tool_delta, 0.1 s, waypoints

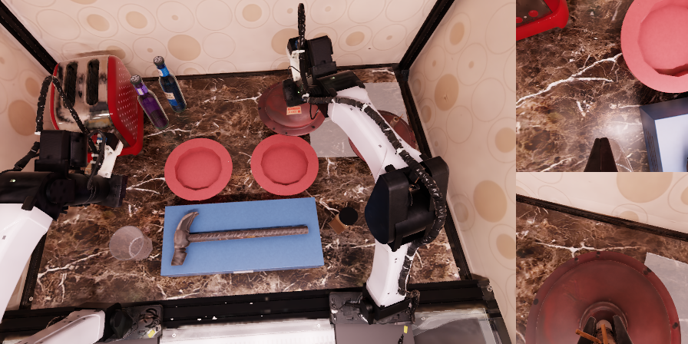R 87 623 503, -20 75 63, 95 0 31, 15. L -330 626 226, 6 93 36, 99 0 -15, 0. Camera 800, -1 92 39, 100 2 0

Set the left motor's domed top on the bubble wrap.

R519530514499505502485 L499500500501499500500
